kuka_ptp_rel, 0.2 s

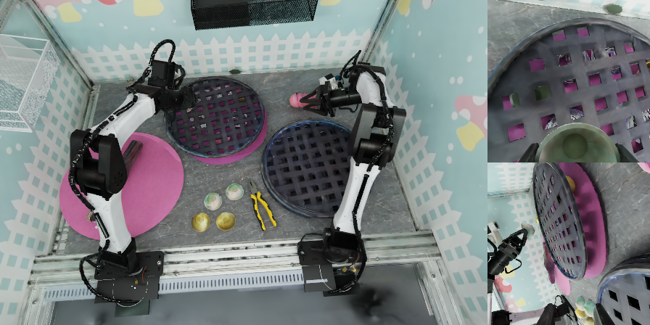R joints -15 129 110 -73 -63 4, 457 -276 144, 22 86 -46, -24 -41 -88, 32. L joints -19 118 98 -31 5 -18, 515 125 126, 56 -27 -79, -9 -96 26, 57. Camera -139 -50 899, 46 -1 -89, -6 -100 -2

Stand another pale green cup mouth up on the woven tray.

R: PTP_REL {A1 -3.44, A2 2.15, A3 0.21, A4 12.41, A5 1.35, A6 3.37}
R: GRIP(29.5)
L: PTP_REL {A1 -0.04, A2 11.60, A3 20.12, A4 -9.74, A5 -2.72, A6 3.66}
L: GRIP(46.8)
